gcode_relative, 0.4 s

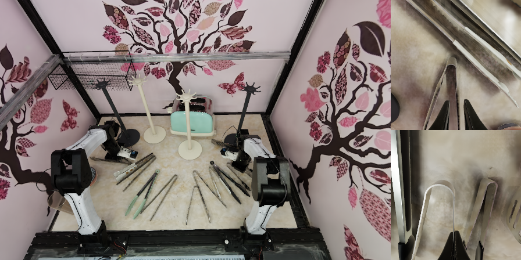R 318 -316 42, 1 -1 -100, 79 -61 1, 3. L 384 313 51, 0 0 -100, -98 18 0, 19. Camera -108 -95 883, 64 0 -77, -2 -100 -2

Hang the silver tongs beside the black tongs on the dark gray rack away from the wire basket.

T1 G91 G1 X34.4 Y-0.9 Z36.9 A-5.7 B-14.3 C-3.3 S0.0
T2 G91 G1 X0.0 Y0.0 Z0.0 A0.0 B0.0 C0.0 S18.6
